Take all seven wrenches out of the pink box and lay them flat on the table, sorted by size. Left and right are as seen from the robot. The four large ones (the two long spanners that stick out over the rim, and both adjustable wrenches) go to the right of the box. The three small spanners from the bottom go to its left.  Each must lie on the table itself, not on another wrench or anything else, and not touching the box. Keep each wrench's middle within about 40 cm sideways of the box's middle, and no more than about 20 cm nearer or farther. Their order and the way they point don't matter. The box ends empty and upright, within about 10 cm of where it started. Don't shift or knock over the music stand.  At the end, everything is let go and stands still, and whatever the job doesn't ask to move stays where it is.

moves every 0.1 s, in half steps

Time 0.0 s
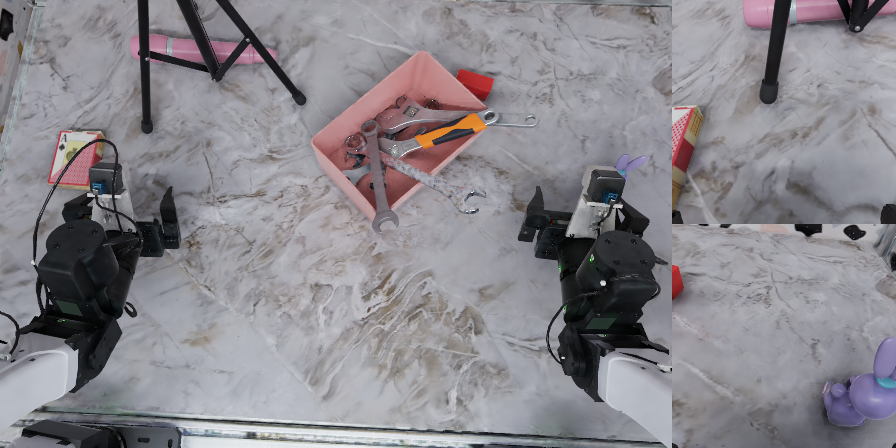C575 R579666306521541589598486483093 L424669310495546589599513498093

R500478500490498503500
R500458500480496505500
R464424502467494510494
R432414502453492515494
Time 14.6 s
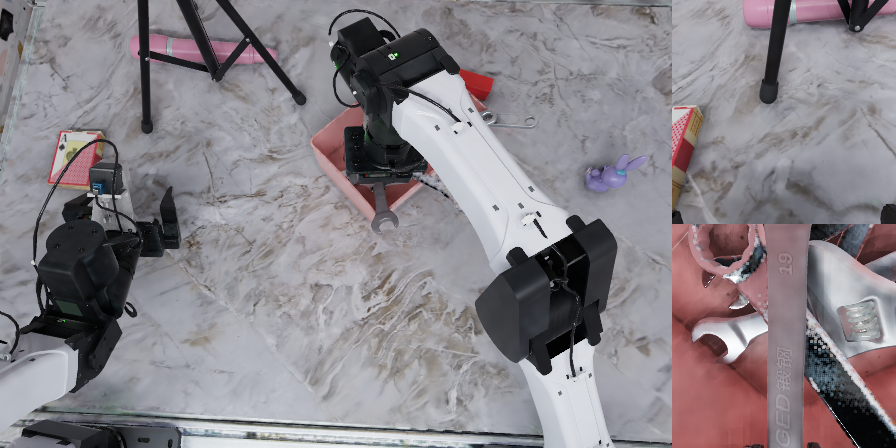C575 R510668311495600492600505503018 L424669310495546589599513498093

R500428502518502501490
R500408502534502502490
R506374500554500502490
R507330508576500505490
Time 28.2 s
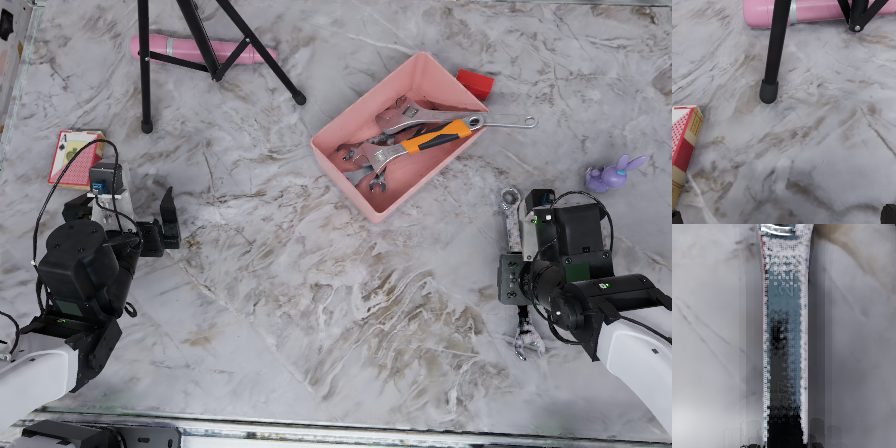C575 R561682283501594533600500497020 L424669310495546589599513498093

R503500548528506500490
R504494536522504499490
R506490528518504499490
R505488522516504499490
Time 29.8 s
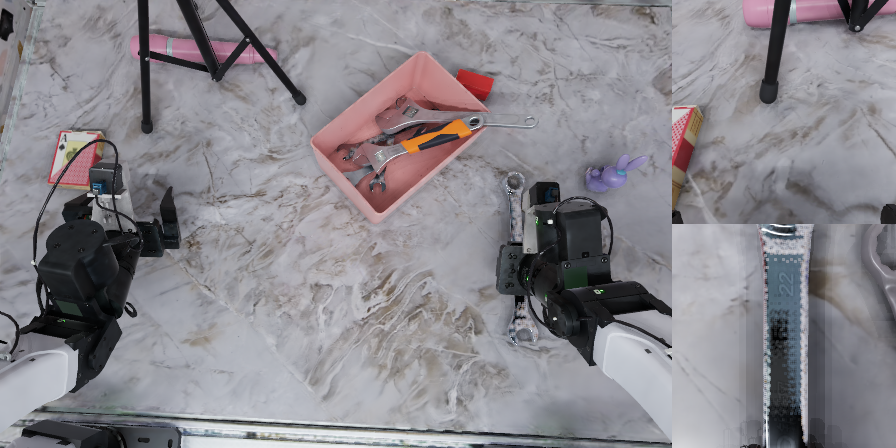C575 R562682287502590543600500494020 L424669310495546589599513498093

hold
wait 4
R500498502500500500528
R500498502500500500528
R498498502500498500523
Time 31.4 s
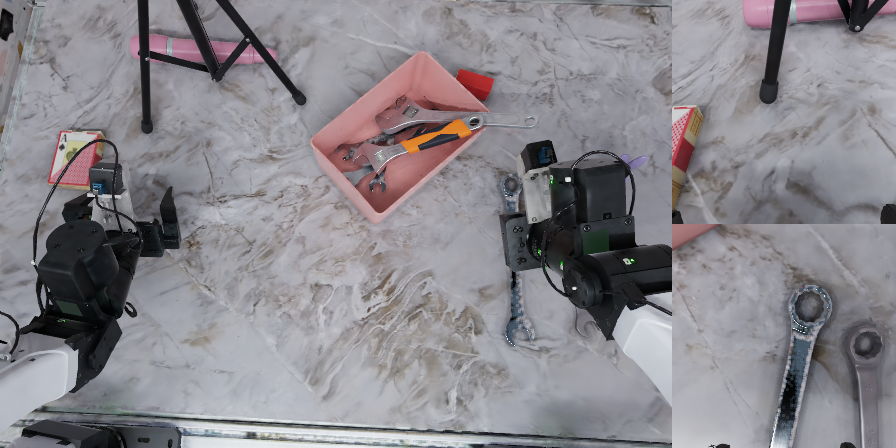C575 R559665295501589545598489519047 L424669310495546589599513498093

R465494492466420464500
R456492503468418464500
R449490509468418464500
R441490522469420462500
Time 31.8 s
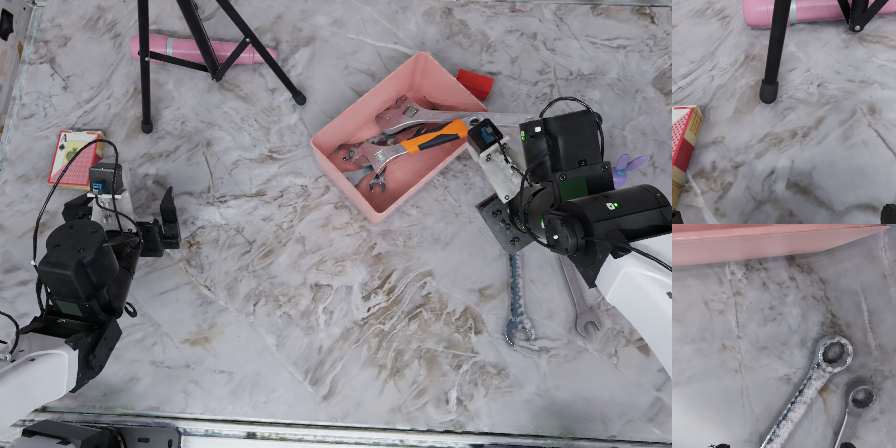C575 R551659302500592538580477555047 L424669310495546589599513498093

R438492526471420460500
R438494528471420460500
R440496528471422458500
R440496530471422458495
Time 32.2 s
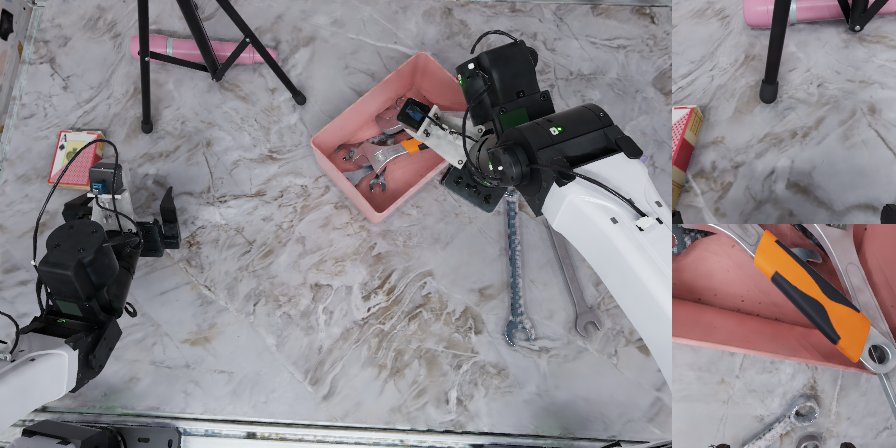C575 R538652313503594535549468581046 L424669310495546589599513498093

R440498528471422456495
R442500526471420456500
R446504526469420454500
R461534519463430456500
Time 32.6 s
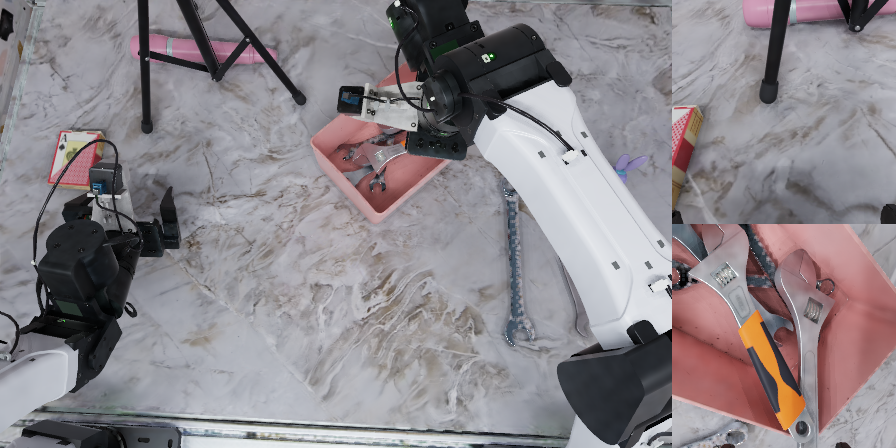C575 R525646325507593535510464593043 L424669310495546589599513498093

R479566511455438457500
R505594488451458463500
R522602470452474469500
R525578456460484477500
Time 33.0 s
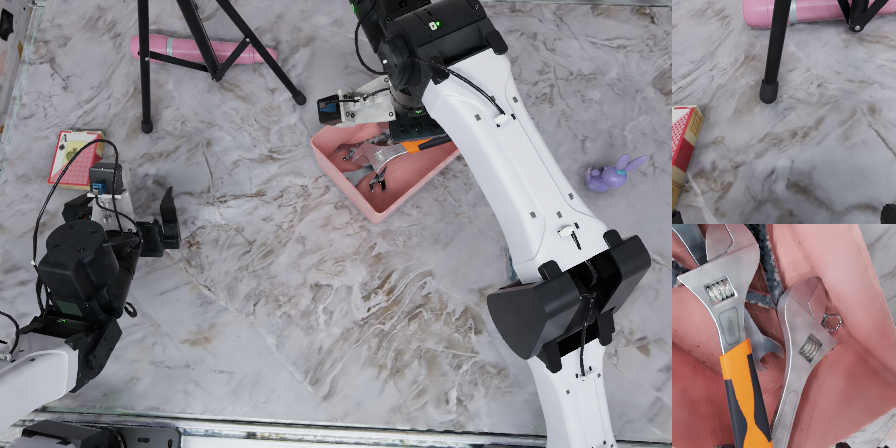C575 R523655330514596525488477596043 L424669310495546589599513498093

R520546463473490486500
R512528471481494491500
R510526475484496493500
R510526475484496493500
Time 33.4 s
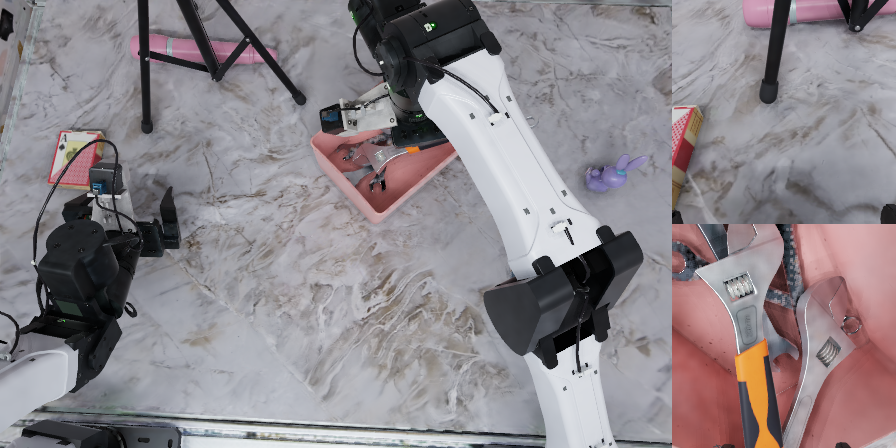C575 R523656328515596522485480597043 L424669310495546589599513498093

R510526475484496493500
R509526477486498493500
R507522484488498495500
R503518490492500497500
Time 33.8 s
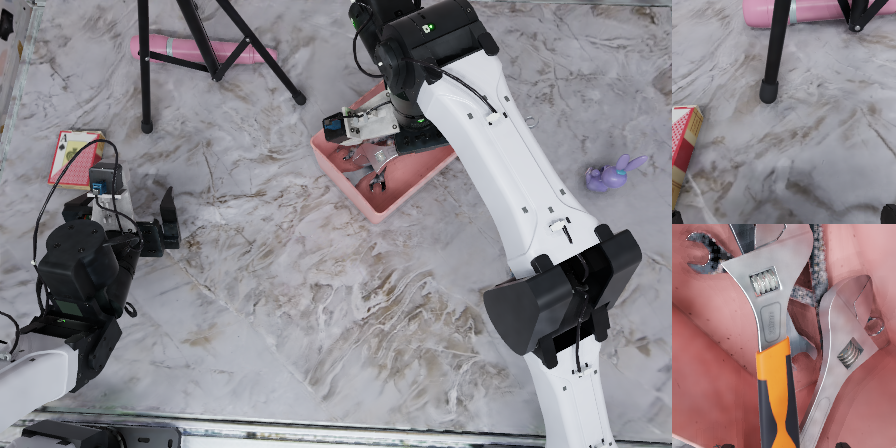C575 R524658326518597518483485598043 L424669310495546589599513498093

R502514496
R498510500
R498504502
hold
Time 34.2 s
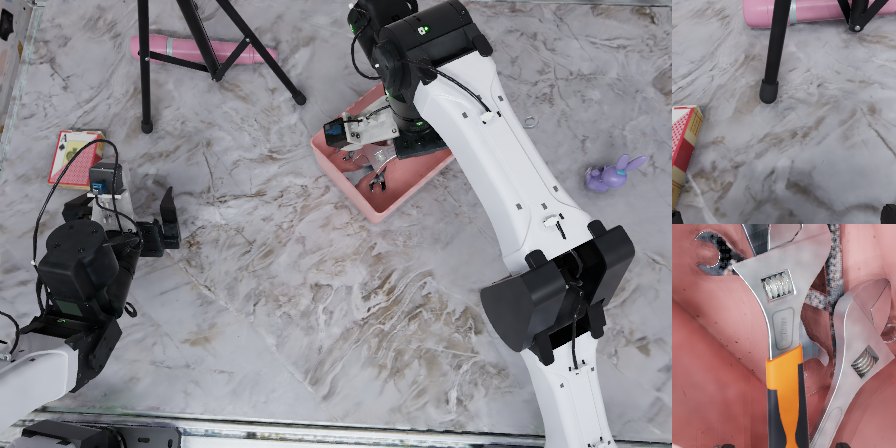C575 R525660325519597515483488598043 L424669310495546589599513498093

R498496502
R496494502
R498494504
R498494504
R498496504
hold
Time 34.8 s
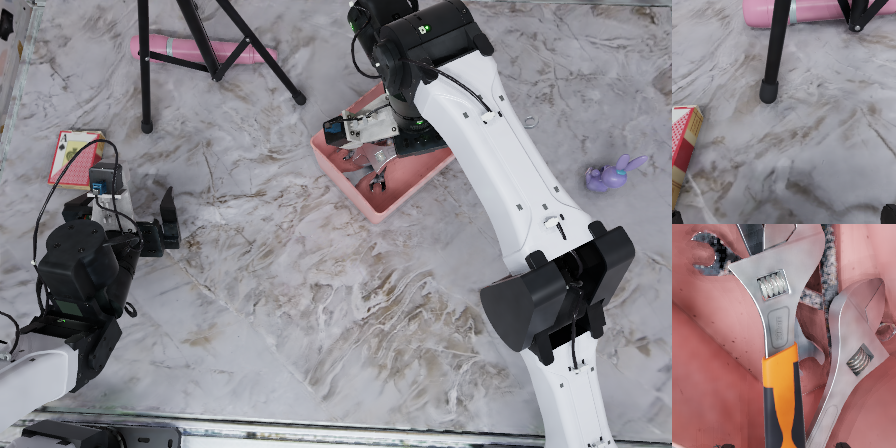C575 R525659326518597516483487598043 L424669310495546589599513498093

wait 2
R498506500495498508500
R496512500489498519500
R494536500482496529500
R494558500474496536500
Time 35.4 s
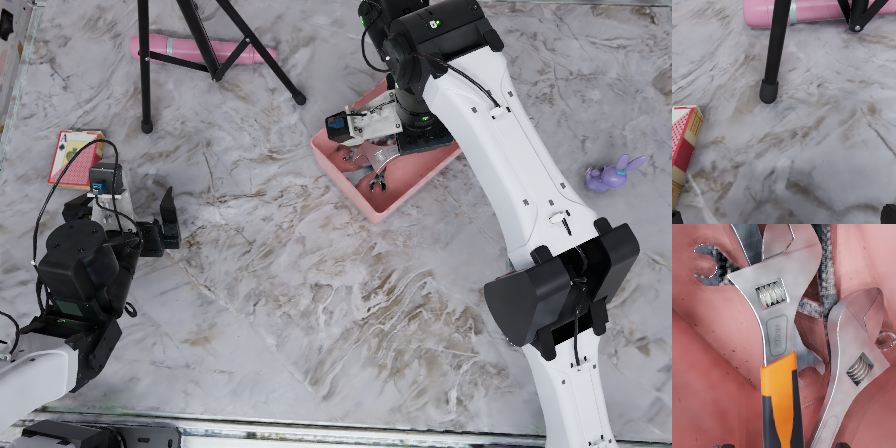C575 R525661326510599512485489598043 L424669310495546589599513498093

R492572501480494527500
R488580499485494519500
R484564497493494513500
R480538503501494510500
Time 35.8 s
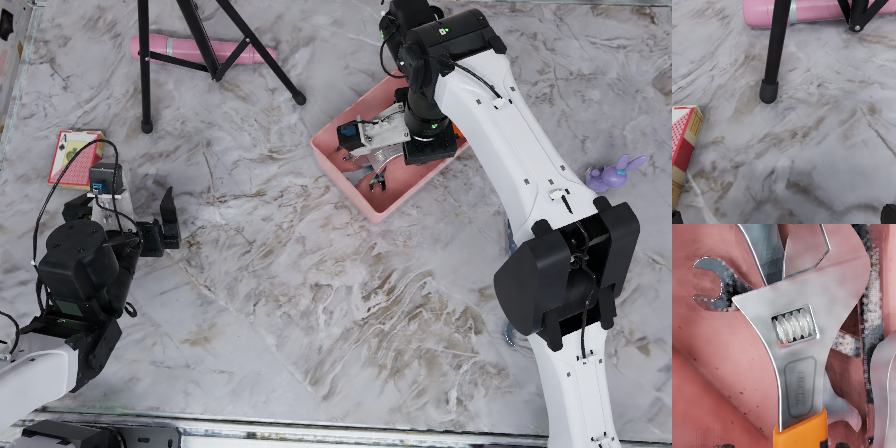C575 R526673325504600502485498599043 L424669310495546589599513498093

R483512509505496510500
R486498507505496508500
R490494503504496506500
R492494499502496504500
